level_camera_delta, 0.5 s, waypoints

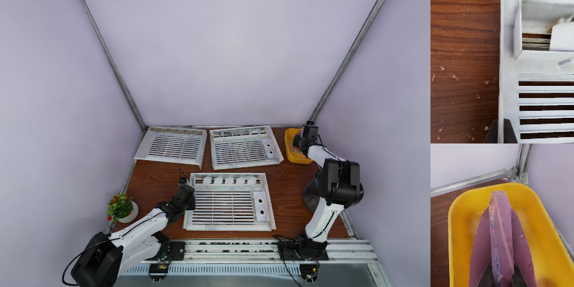R 481 768 639, 31 63 71, 93 -4 -37, 18. L -152 850 336, 9 81 58, 99 -10 -1, 5. Camera 891, -2 78 63, 100 2 0

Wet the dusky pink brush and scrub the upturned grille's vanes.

R503533512507500499482 L500500500500500500495
